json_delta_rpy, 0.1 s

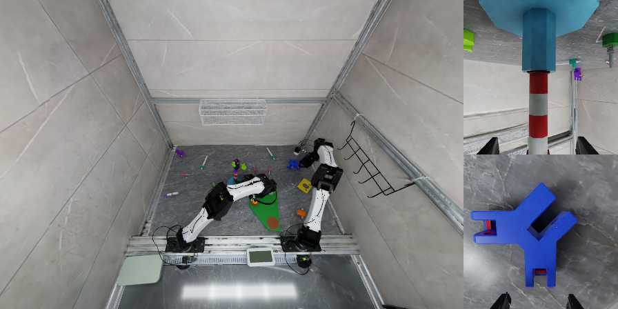R 497 -464 63, 18 18 -97, 69 -72 0, 48. L 325 3 143, 70 51 -49, -59 81 0, 61. Camera -122 65 910, 65 -1 -76, -1 -100 0

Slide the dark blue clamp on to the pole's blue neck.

{"right": {"position": {"x": 1.2, "y": -0.2, "z": -3.9}}}
